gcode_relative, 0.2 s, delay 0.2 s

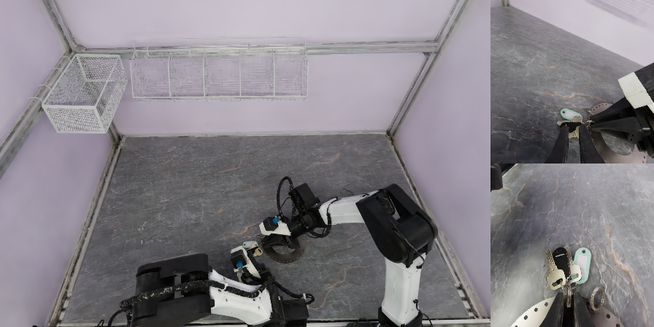R 262 -12 23, -19 80 -57, 97 23 0, 13. L 188 47 96, 94 14 -30, 24 -92 31, 10. Camera -119 62 871, 64 -1 -77, -2 -100 0

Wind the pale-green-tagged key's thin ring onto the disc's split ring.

T1 G91 G1 X1.7 Y-7.8 Z10.9 A0.0 B0.0 C0.0 S12.1
T2 G91 G1 X0.0 Y0.0 Z0.0 A0.0 B0.0 C0.0 S9.4
